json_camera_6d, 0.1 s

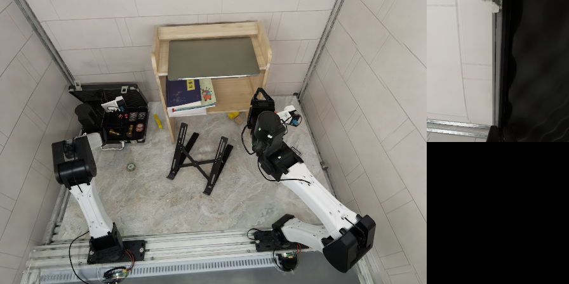R 145 -142 754, 6 -84 54, 2 -54 -84, 52. L -487 -218 1035, -5 -88 48, 0 48 88, 5. Camera 956, 0 -56 -83
{"right": {"position": [0.145, -0.142, 0.754], "rotation": [-0.998, -0.057, 0.017, 0.016, -0.540, -0.842], "gripper": 0.052}, "left": {"position": [-0.487, -0.218, 1.035], "rotation": [0.999, -0.039, 0.022, 0.000, 0.481, 0.877], "gripper": 0.005}}

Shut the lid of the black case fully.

{"right": {"position": [0.145, -0.142, 0.754], "rotation": [-0.998, -0.056, 0.019, 0.014, -0.540, -0.842], "gripper": 0.052}, "left": {"position": [-0.486, -0.216, 1.037], "rotation": [0.999, -0.035, 0.019, 0.001, 0.495, 0.869], "gripper": 0.000}}
